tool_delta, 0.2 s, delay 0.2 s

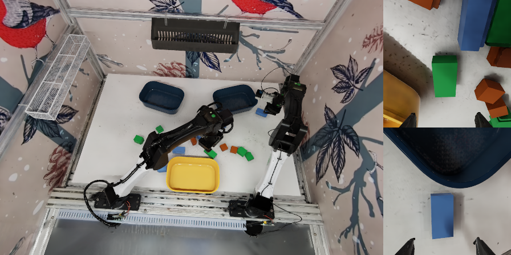R 436 895 618, -18 94 28, 44 -18 88, 56. L 117 891 381, 12 99 -9, 69 -2 73, 53. Camera 978, 2 88 48, 100 -2 0

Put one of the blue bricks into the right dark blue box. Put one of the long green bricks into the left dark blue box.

R500499500501500500499 L501498502501501500499
